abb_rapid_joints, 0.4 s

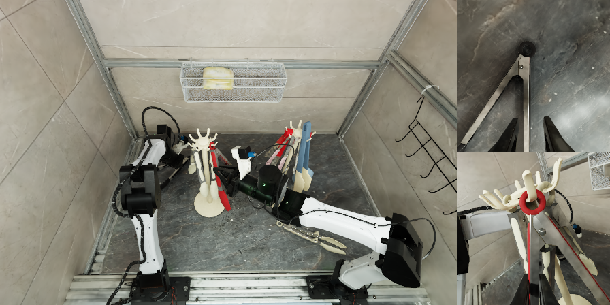R joints 56 87 64 19 -1 21, 277 105 328, 56 83 -6, 77 -54 -35, 12. L joints 3 126 104 -52 10 31, 494 303 64, 28 -16 -95, -50 -87 0, 28. Camera -115 85 886, 64 -2 -77, -1 -100 1
T_ROB_R: MoveAbsJ [56.0,86.8,63.9,19.3,-0.9,20.5], vmax, fine, tool0;
T_ROB_R: g_MoveTo 11.6;
T_ROB_L: MoveAbsJ [3.5,125.8,103.6,-52.1,10.1,31.5], vmax, fine, tool0;
T_ROB_L: g_MoveTo 27.7;

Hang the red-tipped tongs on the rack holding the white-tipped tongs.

T_ROB_R: MoveAbsJ [55.8,87.0,63.2,22.2,-1.1,21.2], vmax, fine, tool0;
T_ROB_R: g_MoveTo 0.0;
T_ROB_L: g_MoveTo 28.0;
